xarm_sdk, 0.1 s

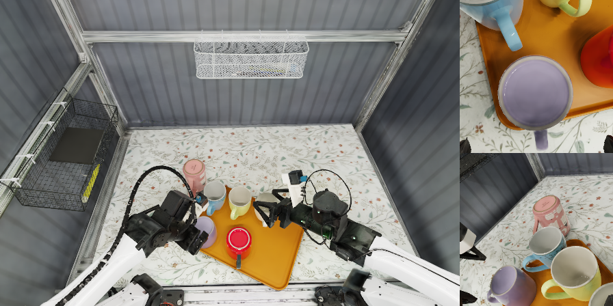R 225 -51 242, 60 75 -27, 62 -65 -44, 97. L 177 174 138, 35 -29 -89, -64 -77 1, 97. Camera -118 60 882, 63 -1 -78, -2 -100 -1
right.set_servo_cartesian([224.9, -50.8, 242.4, -121.4, -58.8, -11.1])
right.set_gripper_position(844)
left.set_servo_cartesian([177.5, 174.4, 137.9, 179.6, -27.1, -39.3])
left.set_gripper_position(847)

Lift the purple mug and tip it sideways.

right.set_servo_cartesian([224.8, -51.0, 242.1, -121.5, -58.7, -11.0])
right.set_gripper_position(849)
left.set_servo_cartesian([174.7, 174.8, 125.3, 179.6, -27.0, -37.7])
left.set_gripper_position(849)
